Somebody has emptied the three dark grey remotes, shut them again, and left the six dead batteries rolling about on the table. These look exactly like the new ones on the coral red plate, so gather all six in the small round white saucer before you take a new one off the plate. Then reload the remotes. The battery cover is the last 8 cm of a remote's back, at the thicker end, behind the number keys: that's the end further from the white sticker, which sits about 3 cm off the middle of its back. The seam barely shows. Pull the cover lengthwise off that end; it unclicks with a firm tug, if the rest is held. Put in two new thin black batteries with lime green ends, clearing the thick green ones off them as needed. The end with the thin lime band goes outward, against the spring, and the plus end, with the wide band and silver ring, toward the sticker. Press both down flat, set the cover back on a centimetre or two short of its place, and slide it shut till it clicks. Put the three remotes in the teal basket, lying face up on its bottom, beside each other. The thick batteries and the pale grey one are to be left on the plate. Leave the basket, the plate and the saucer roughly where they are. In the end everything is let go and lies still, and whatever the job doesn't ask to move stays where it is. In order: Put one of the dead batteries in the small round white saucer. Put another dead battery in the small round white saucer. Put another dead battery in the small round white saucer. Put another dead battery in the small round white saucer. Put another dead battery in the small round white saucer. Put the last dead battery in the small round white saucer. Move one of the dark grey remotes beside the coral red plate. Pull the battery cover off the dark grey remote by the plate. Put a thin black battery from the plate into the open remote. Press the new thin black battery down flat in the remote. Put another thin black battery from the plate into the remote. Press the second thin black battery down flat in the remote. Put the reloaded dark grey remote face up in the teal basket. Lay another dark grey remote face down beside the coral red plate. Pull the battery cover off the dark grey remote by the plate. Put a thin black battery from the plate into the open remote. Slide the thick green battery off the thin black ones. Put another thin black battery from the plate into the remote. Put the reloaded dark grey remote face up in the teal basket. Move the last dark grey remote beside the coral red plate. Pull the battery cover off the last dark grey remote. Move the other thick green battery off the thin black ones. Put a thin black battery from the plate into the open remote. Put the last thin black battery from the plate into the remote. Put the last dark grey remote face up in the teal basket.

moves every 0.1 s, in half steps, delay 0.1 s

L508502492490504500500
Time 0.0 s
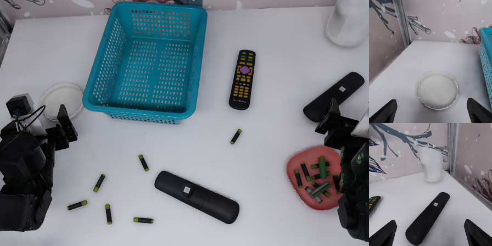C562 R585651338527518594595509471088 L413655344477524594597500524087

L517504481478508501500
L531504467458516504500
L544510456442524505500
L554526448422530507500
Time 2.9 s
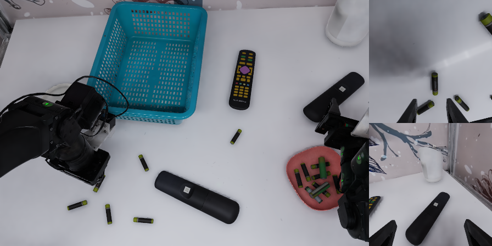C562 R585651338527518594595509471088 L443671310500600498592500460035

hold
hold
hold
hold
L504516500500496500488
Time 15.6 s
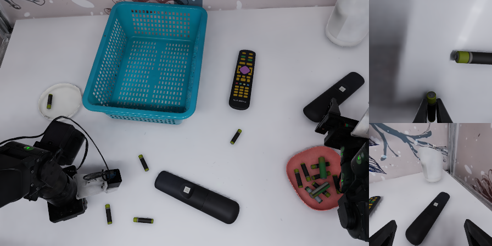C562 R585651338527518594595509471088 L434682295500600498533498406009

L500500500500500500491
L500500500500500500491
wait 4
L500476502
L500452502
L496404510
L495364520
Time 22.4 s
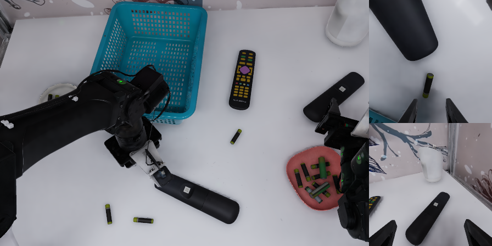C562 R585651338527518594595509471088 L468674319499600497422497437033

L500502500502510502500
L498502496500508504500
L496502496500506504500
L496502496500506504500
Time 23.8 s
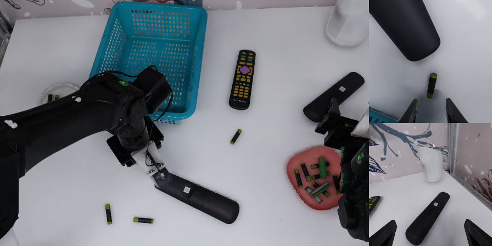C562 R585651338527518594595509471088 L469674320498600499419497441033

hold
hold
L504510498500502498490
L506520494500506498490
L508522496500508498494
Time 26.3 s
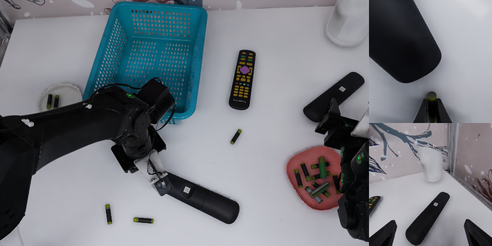C562 R585651338527518594595509471088 L469682319498600499417497444009

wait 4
L496476496
L492452492
L471416485498478498492
L451384480500458496492
L421370471502422496492
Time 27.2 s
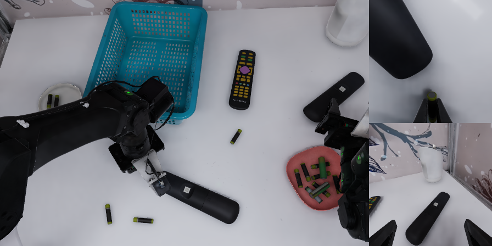C562 R585651338527518594595509471088 L467677317497600496419495442009

L396378465500394496492
L382396459494374498492
L378414453488366499492
L382436465486362499492
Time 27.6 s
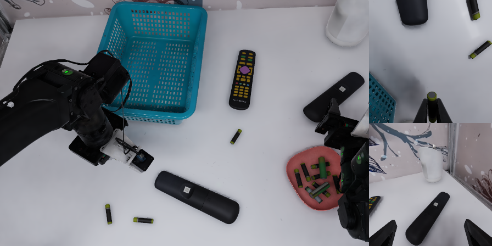C562 R585651338527518594595509471088 L453658316501600499456499410009

L391450481488362499492
L401468518490362498492
L410480552494362498492
L420502594498366498492
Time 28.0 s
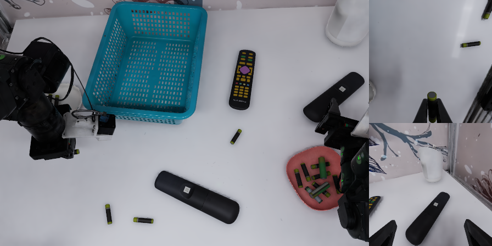C562 R585651338527518594595509471088 L434652316503600493524493403009

L429530615496368498492
L440548633496376498492
L446552647502382500492
L449550652506386500492
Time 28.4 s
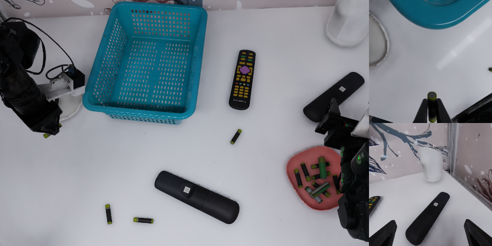C562 R585651338527518594595509471088 L422658334507599490577488437009

L449548652506388502492
L452544636504394502492
L457542620502400502492
L471542571500430500492
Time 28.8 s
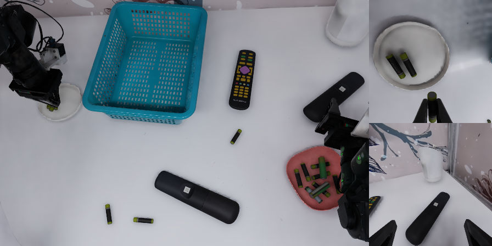C562 R585651338527518594595509471088 L413669358510599496598490483009

L482542539500456500492
L490534510500476500492
L492530510504486502492
L492530508504490502492
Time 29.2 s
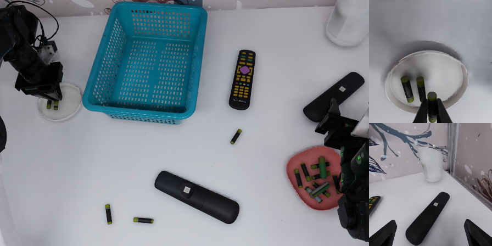C562 R585651338527518594595509471088 L411675364511599496599489505009

L492528508504492502492
L490520510504492502492
L490514508504494502492
L490510506502494502492
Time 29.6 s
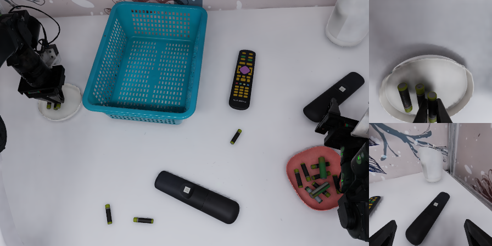C562 R585651338527518594595509471088 L411678364511599497599489506009

L492508504502494502492
L490506504502494502492
L490506504502494502492
L492506502
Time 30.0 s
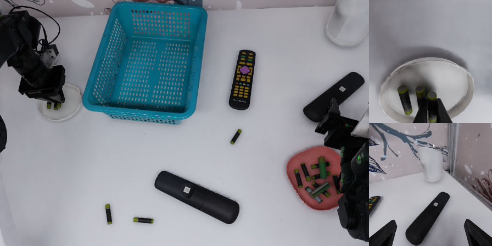C562 R585651338527518594595509471088 L411679365511599498599489507009

L494504502
L496502500
L498500502
hold
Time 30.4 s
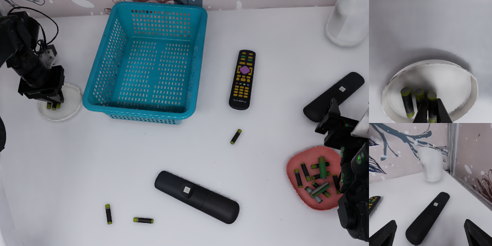C562 R585651338527518594595509471088 L410679365511599498599489509009

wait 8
L500498500500502500514
L500498500500502500507
L502472498500502500505
L502448496
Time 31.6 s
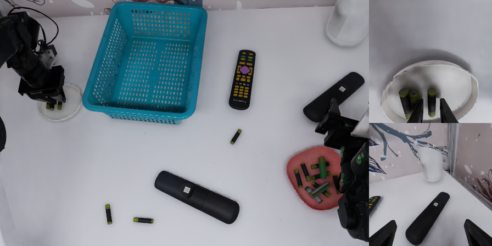C562 R585651338527518594595509471088 L410679365511599498599489509018

L506440452500498502500
L512444403500496504500
L517454351500494506518
L517452351510492508517
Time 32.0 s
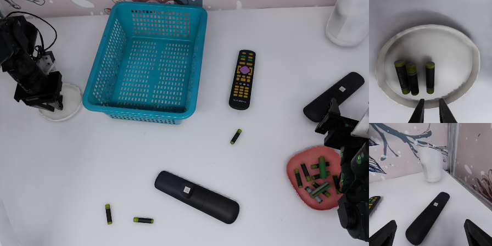C562 R585651338527518594595509471088 L411676353511599492599490510020

L526458365516490509510
L538472372518490509500
L559482377516490509500
L573486379514488507500
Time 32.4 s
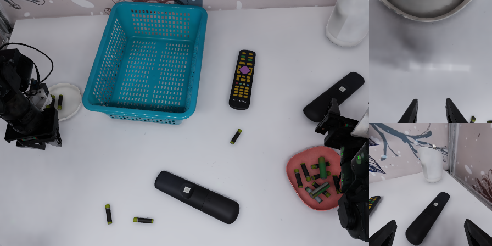C562 R585651338527518594595509471088 L417671326508599492599493514033

L591486392512486507500
L606488397510484508500
L612492405508482508500
L612494407506476506500
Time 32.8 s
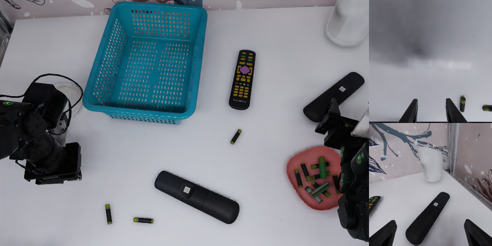C562 R585651338527518594595509471088 L433670306504600495599496512033

L593500420506472506500
L573506431504472506500
L538518456504474506500
L515526479506476504500
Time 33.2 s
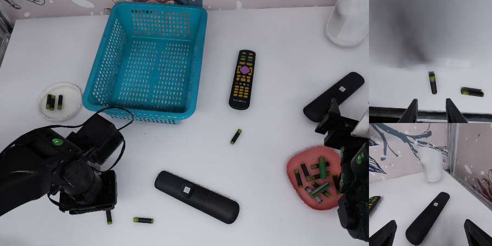C562 R585651338527518594595509471088 L450671292501600496599499515033

L500520498506482502500
L498512502506488502500
L498504504506494500500
L496502502
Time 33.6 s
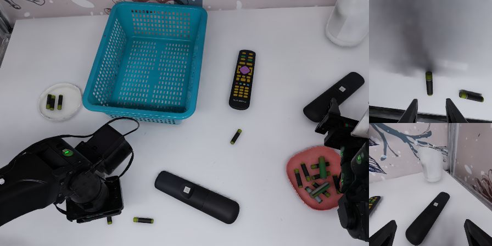C562 R585651338527518594595509471088 L451673291501600496597500523033

L496502500
L494502498
L496502498
hold
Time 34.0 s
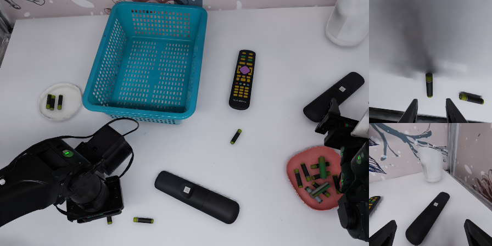C562 R585651338527518594595509471088 L451674291500600497597500524033

hold
L500496502
hold
hold
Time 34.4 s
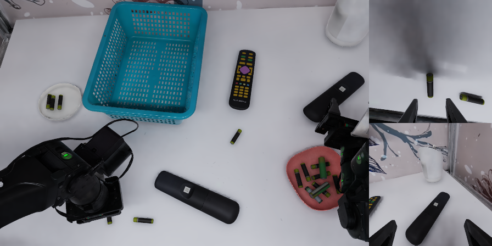C562 R585651338527518594595509471088 L451673291501600498597500524033

hold
hold
L498514502500498500489
L496524504500498500489
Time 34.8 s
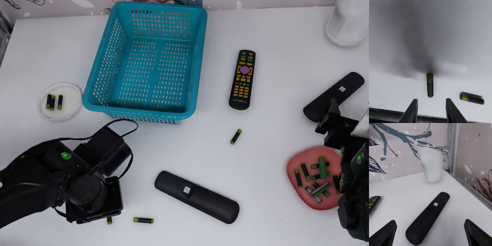C562 R585651338527518594595509471088 L451674291501600499597500524031

L496530504498496500493
L500522506
L500522508
L502520506
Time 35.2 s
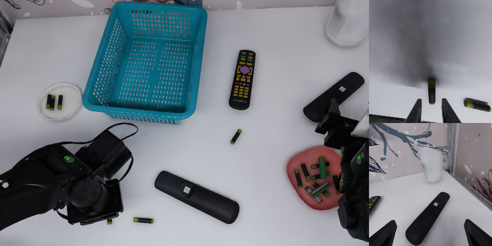C562 R585651338527518594595509471088 L451677291501600499597500525023

L500524502
L500524502
L500524502
L500522502
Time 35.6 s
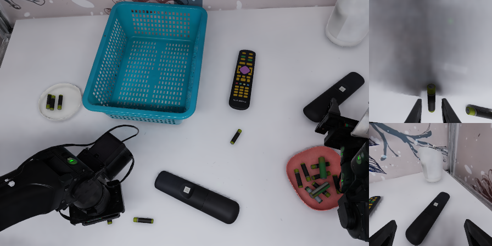C562 R585651338527518594595509471088 L451679291501600499597500525023

L500516502
L500510502
L500506502
L500506502
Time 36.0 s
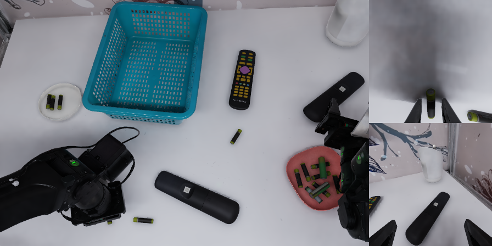C562 R585651338527518594595509471088 L451681291501600499597499525023

L500506500
hold
L500502500500500500477
L500502500500500500477
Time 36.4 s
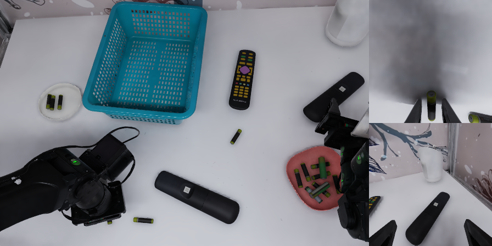C562 R585651338527518594595509471088 L451682291501600499597500525016

L498500498498500502492
L498500498498500502492
L498500498498500502492
hold
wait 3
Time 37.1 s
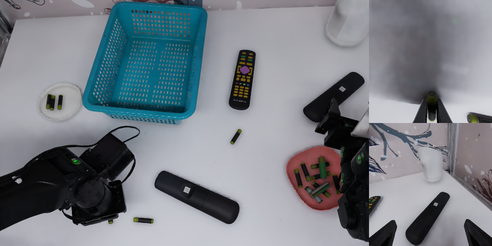C562 R585651338527518594595509471088 L451682291501600498597500525009

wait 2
L498476498
L496452500
L471426523502502496492
L450408552506504492492
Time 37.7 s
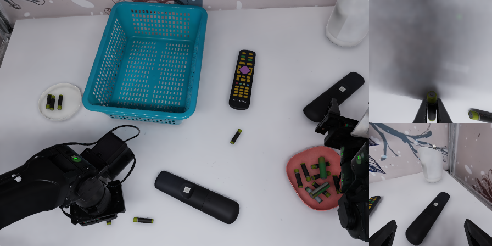C562 R585651338527518594595509471088 L450679291499600496597502526009

L415430578505510488492
L398460585501520486492
L394484593499528484492
L405492604501534484492
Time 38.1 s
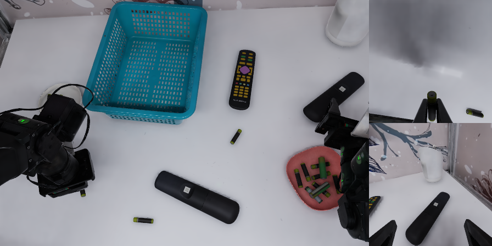C562 R585651338527518594595509471088 L434670305503600499594497533009

L428490627507538480492
L440486643513538477492
L461486654513534477492
L477486657511532477492
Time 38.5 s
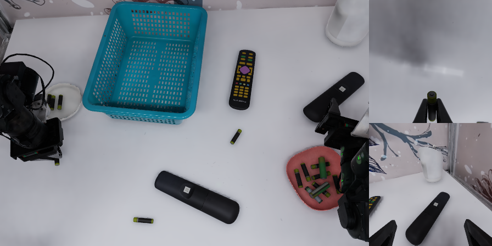C562 R585651338527518594595509471088 L418671325510599497596491526009

L495486658509528480492
L507486654509524478492
L510488632505520480492
L511492614503518480492
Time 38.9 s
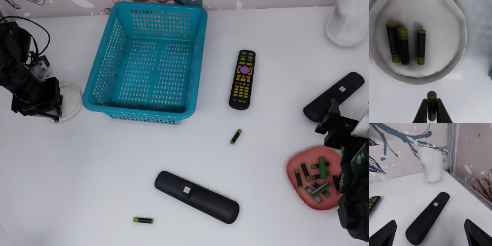C562 R585651338527518594595509471088 L415672353517599500597483515009

L513508567499514484492
L515522531497510486492
L516526499495508488492
L514522499500506490492
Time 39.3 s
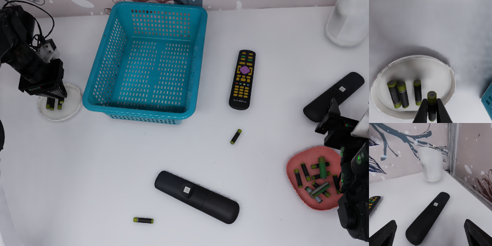C562 R585651338527518594595509471088 L415675365521598499597479511009

L512518503504506492492
L510520506506504494492
L508514508506504494491
L509506512508504494492
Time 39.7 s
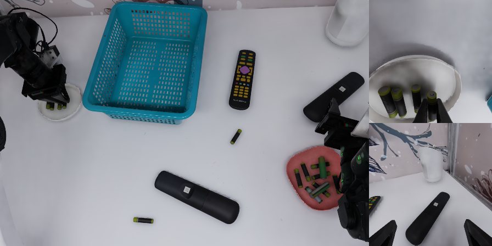C562 R585651338527518594595509471088 L415679364522597497597478511009

L509498514508504494492
L509498512508504494492
L510498510506504494491
L510498510506504494491
